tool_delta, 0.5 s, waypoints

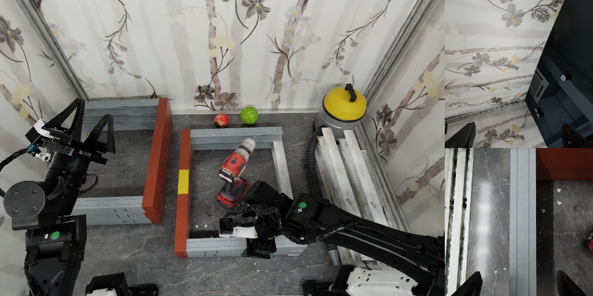R 54 737 210, -48 88 -3, -5 1 100, 73. L -254 386 353, 30 -40 86, -18 -91 -37, 84. Camera 876, -1 82 57, 100 1 0

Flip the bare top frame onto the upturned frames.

R502505573499501500501 L500500500500500500499
